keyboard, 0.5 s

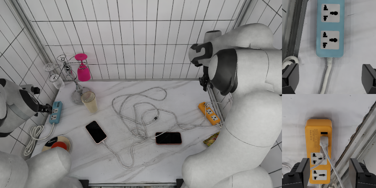R 407 732 646, 15 94 -30, 91 -2 41, 42. L -546 744 473, -4 97 25, 99 0 16, 65. Camera 892, -1 78 63, 100 1 0

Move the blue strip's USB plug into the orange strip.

R> a1 r7 w3 x1
